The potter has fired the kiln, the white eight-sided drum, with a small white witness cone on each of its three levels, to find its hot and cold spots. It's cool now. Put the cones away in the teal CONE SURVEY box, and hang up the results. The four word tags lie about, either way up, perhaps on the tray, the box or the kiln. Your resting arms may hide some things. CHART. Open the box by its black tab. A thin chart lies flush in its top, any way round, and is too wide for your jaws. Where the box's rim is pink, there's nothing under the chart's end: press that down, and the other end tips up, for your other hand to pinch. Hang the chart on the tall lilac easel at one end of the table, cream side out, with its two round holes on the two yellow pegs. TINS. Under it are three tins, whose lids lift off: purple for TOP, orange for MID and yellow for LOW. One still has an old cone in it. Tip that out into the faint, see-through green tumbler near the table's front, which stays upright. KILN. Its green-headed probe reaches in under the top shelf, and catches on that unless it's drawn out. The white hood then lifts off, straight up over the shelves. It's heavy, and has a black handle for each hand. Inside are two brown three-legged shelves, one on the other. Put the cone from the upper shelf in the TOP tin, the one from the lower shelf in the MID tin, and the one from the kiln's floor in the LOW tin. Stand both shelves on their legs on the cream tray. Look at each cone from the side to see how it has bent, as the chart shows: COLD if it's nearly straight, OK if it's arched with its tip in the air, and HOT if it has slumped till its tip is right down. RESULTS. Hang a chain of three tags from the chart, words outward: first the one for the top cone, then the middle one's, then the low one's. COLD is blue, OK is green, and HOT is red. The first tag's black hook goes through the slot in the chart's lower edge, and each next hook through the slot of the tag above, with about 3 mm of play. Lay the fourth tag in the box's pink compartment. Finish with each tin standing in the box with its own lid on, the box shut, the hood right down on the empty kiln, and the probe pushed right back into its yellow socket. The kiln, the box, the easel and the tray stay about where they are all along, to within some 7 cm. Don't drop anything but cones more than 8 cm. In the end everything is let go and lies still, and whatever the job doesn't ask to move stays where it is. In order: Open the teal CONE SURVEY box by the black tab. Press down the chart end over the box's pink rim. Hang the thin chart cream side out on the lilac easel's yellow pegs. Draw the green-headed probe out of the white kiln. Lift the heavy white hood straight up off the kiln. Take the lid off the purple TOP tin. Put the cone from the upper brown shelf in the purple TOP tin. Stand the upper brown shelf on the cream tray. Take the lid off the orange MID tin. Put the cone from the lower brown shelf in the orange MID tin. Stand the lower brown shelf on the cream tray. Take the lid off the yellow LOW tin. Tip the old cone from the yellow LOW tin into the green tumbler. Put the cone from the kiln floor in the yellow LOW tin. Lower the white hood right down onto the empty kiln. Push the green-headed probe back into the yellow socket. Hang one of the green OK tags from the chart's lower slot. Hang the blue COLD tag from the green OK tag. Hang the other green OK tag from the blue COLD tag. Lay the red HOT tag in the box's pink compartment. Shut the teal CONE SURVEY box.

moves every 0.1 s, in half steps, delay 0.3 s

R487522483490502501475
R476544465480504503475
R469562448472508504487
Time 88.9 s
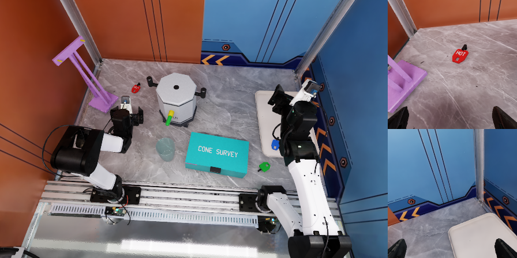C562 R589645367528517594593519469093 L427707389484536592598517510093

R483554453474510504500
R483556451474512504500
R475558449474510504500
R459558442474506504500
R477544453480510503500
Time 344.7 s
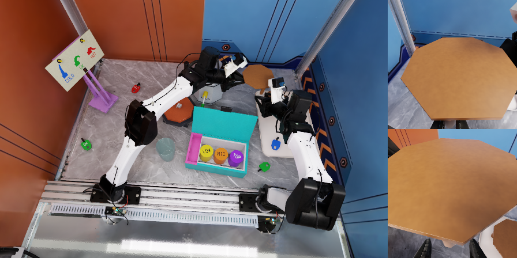C562 R572671381466541585593503535039 L556663395595529511512499401013

R498480508508502498500
R500490504
hold
hold
hold
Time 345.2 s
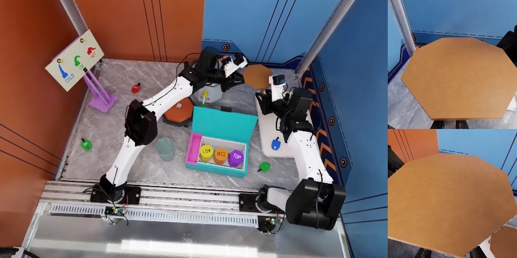C562 R572667383468537587594501535039 L556663395595529512512499401013

hold
R500498500500498500461
R500498500500500500461
R502500500500500500484
R502500500500500500487 L500504498
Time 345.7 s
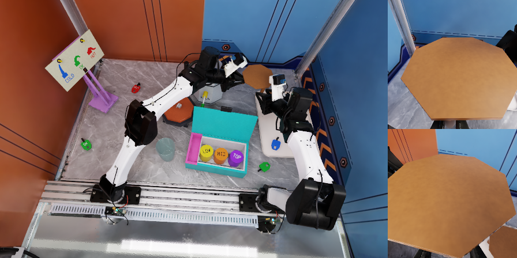C562 R571667383467537587594501535017 L556663395595529512512499401013

R504500500500502500487 L500504498
R502500500500500500487 L500504498
L500504498
L500504498
hold
L500504498
L500502498
L500504498
hold
L500504498
L500504498
L500504498
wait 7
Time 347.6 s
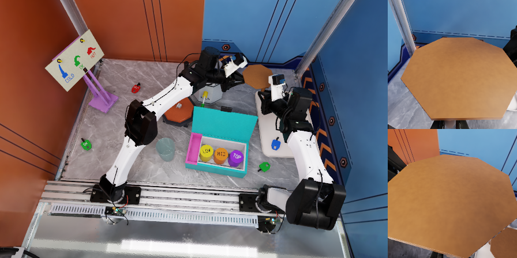C562 R571667383467537587594501535014 L556664395595529512513499401013

L500500498500502500522
L500500498500502500522
L500498498500500500518
R496498500
R496498500 L498500504
R496498500 L498496506
R496498500 L498496504
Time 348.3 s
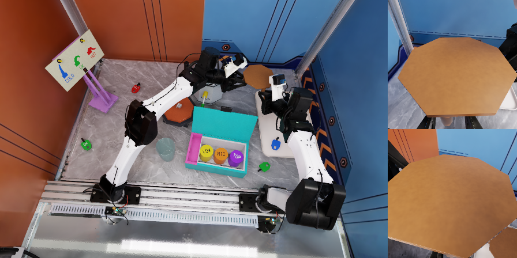C562 R572667383467537587594501535014 L556664394595529510511499401033

R496498500 L498496504
L498496504
L498496504
L498494502
L498494502
L500494500
L500494500
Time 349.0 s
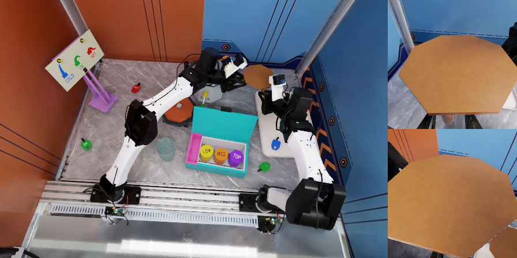C562 R572667383467537587594501535014 L556665395595530511512499401033

L500494498
L500494500
L500494498
L500494498
L500494500
L472488494502504498500
L445482487502506498500
L421486485500508498500
L407480493502510496500
L418484497502510496500
L424504497498512498500
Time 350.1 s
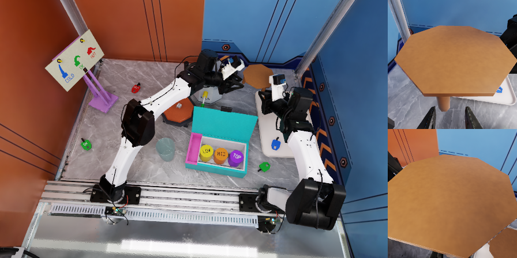C562 R572667383467537587594501535014 L548665393594532510512495401033

L427524492494512500500
L423536493490512501500
L444526493494512500500
R524516493496502496490 L444522495494510498507
R547530485492504494490 L439524492494510498507
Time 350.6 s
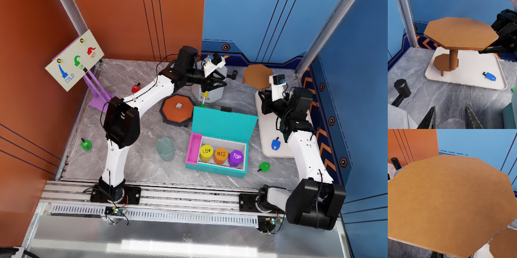C562 R572667383467537587594501535014 L532667394594532508511492401033

R565544480487504491490 L425536488490508499500
R549546479486502493490 L440526496494508498500
R543558477486502495490 L440526496494506496500
R547566477488504497490 L439528492492508496500
R561578476488506497490 L427538488490506497500
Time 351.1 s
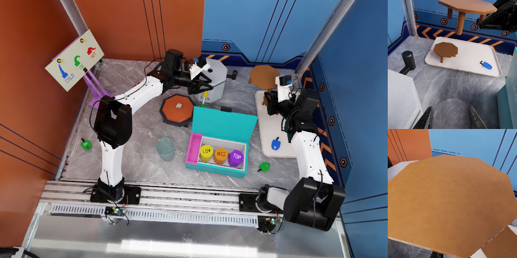C562 R581668382472538588595498530014 L519673396594533507512486402039

R549566481490506497490 L441528491492506496500
R545560483494504496490 L439528492492504496500
R547558481498504498490 L439528488492504494500
R557566477500506498490 L427536486490504495500
R545560481498506498490 L441528489494504494500
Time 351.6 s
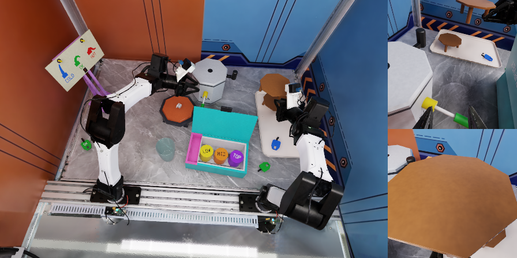C562 R592676379479542588597497525014 L505679397594533508515481403039

R541556482498504498490 L439528492494502494500
R545554479500504498490 L439532486494502492500
R557564475500506498490 L429536484492502492500
R543560475496506500490 L443528489494502492500
R539556478498504500490 L443530487496502492500
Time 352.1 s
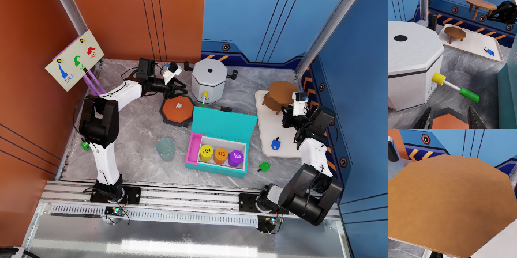C562 R602684376485541590598496518014 L494685397594532510518477404039

R543554475500504498490 L443538481494500492500
R554566471500506498490 L433546478492500492500
R541560474 L447532483494500492500
R535560476496502500490 L447532483496500492500
R535558478498502500490 L448542475493500490500
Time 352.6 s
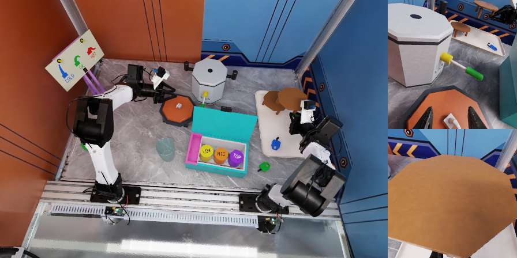C562 R617694371494541591600496508014 L478693397594531516524474407039

R544572473498506500490 L438554472493498490500
R535566474496506502490 L449542477495498490500
R521564479 L451542477493498490500
R513558483498500502490 L452548475489498491500
R513564483 L450556471485496491500
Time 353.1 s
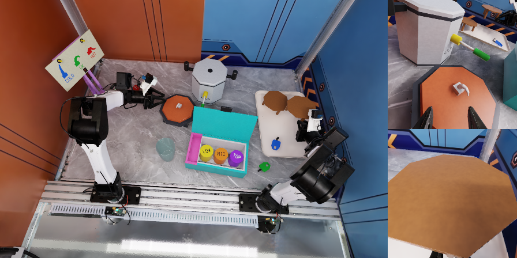C562 R627703367500542591600495502014 L467699396593531521530472409039

R509562481496502504490 L452558473483496491500
R497560484496500504490 L472548474485500491500
R489556487496498506490 L493538476485504489500
R485556489494496506490 L505532476485506489500
R483552487494496506490 L507530478485506489500
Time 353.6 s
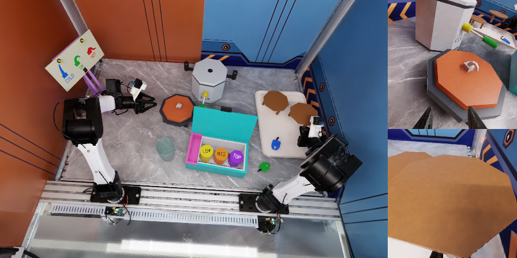C562 R631712366503542591600495499014 L457704395591531528536472411039

R483540487494496506490 L505528480485506489500
R481536485494498506490 L505528480485506489500
R481538485494498508490 L505524482485506491500
R479544483493498510490 L503516486490504495500
R477548483491498513490 L499506490494502496500
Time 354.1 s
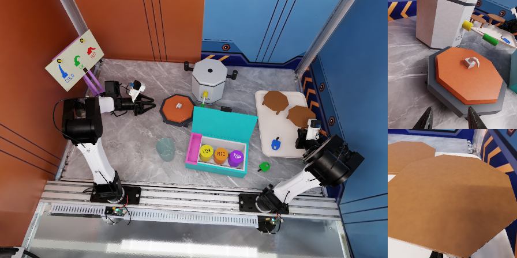C562 R632716366503542591600495499014 L457706393592529526535470411039

R477546483491498513490
R479540483493498510490
R479534485493498510490
R479530485493498510490
R481528485493498510490
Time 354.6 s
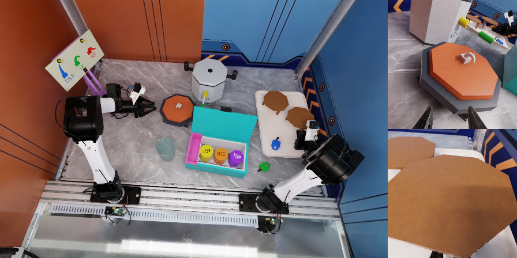C562 R631719366502543590600496499014 L458708391593527523532465412039

R481528485493498510490
R481528485493498510490
R481528485495498510490
R483522489494498508521
R490514493496498504521
R496504498498498502518
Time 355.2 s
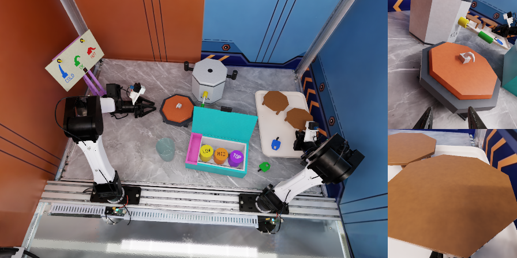C562 R630721365501544590600498500014 L458708391593527523532464412039

R498504498
R500504498
hold
hold
hold
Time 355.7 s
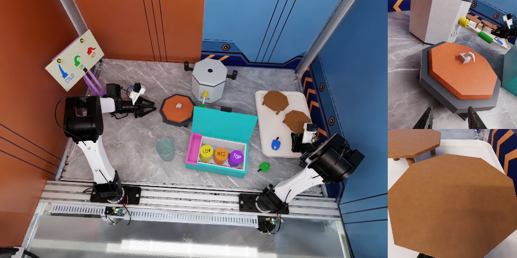C562 R628723364499545589600500501034 L458708391593527523532464412039

R504498502
R504498502
R504496502
R504498502
R504498502
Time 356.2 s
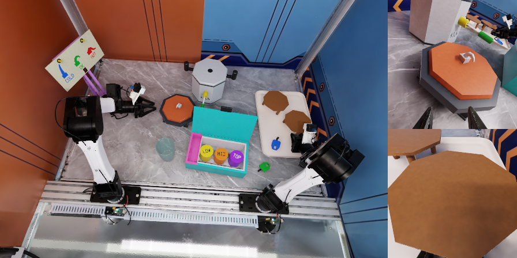C562 R629723363499546589600501501034 L458708391593527523532464412039

R504498502
R504498502
R504498502
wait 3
R492492472498498502500
R485486443496496506500
R481486445496494506500
R471472446497494510500
R463466448493494516500
R446440467493492514500
R433420488493490510500
R413410521490484507500
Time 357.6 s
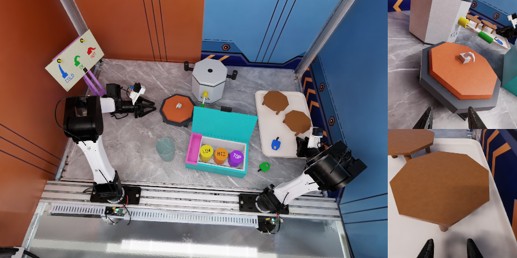C562 R631718355501547588600500499034 L458708391593527523532464412039

R404410542488480505500
R405414548484482505540
R408422544480484505540
R408426536478486503526
R405424528476488501506
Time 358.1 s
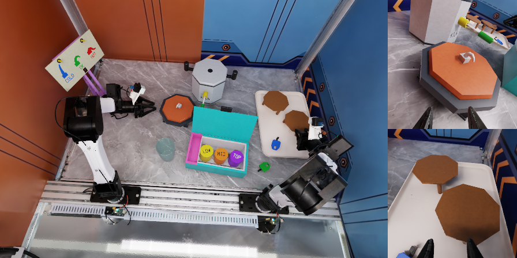C562 R618696360493547588599495511052 L458708391593527523532464412039

R400426510474488500500
R398424496472490496500
R394434472465488492500
R391442454461488490500
R406464437461488490500
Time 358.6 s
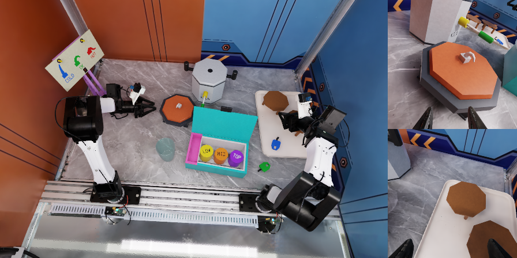C562 R598676369482554582596491526078 L458708391593528523532464412039

R420482427463490488500
R433494422463492488500
R454500439471496490500
R456498440473494490500
R454500435473492488500
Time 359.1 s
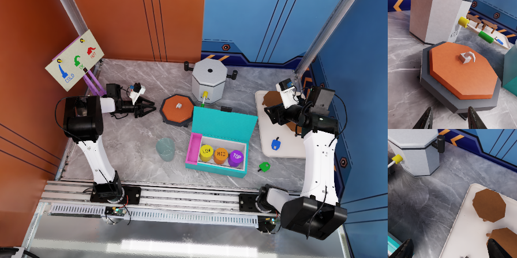C562 R578664363477568569590489541078 L458708391593528523532464412039

R442496431473488488500
R440500427473486486500
R441508425471486484500
R458512436473490486500
R457522446473490484500
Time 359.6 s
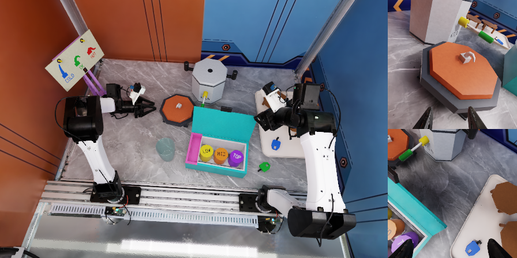C562 R566662353475579556584489553078 L458708391593528523532464412039

R451534455473490484500
R454536465475492485500
R456542469477494483500
R456546475477496483500
R446554473475494481500
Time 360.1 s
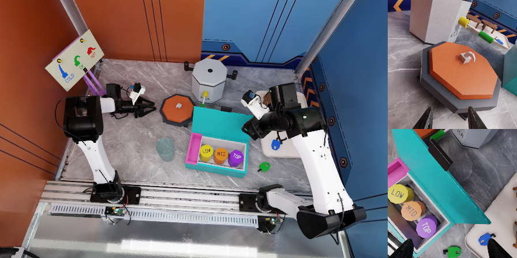C562 R552665344475588540574491566078 L458708391593528523532464412039

R463544480481498485500
R465546482483498485500
R463550482485496485500
R449564481481492483500
R457558485483494485500
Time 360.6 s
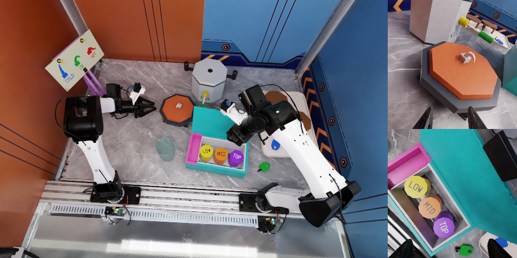C562 R541673340480594527569494573078 L458708391593528523532464412039

R461562486485494485500
R459564486487492485500
R453572483485488483500
R463566484485490483500
R471560488487494483500
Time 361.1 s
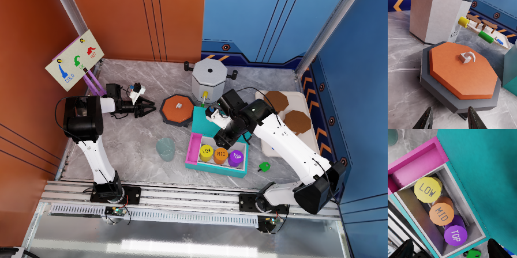C562 R529684338485598515561497579078 L458708391593528523532464412039

R479550489489496485500
R483546489489496487500
R485538491491496488500
R490530493493496490500
R491524490495496490500
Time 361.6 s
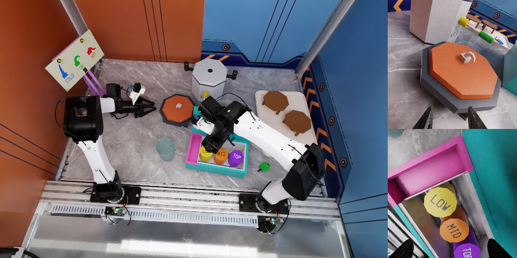C562 R522694337492599506556499583078 L458708391593528523532464412039

R491520490496496492500
R493518490496496492500
R494518492496498492500
R494518492493496490500
R496514492496498492500
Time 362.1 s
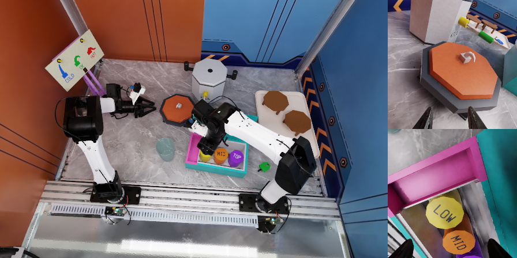C562 R520698337494600504554500584078 L458708391593528523532464412039

R499508490496498492500
R503502488498498494500
R505502488498498494500
R507502490498500494500
R507502490498500494500
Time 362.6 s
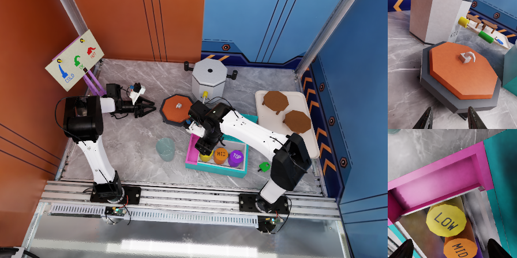C562 R518700337495600502553500585078 L458708391593528523532464412039

R507502490498500494500
R508502492498500494500
R508502494
R506502498
hold
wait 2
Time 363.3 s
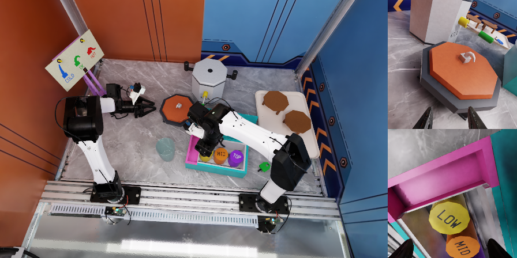C562 R519700336497600501553500585078 L458708391593528523532464412039

hold
R492516502500500502500
R486530505502500504500
R484538507
R490534505
R496532500
R500530498
R504530496
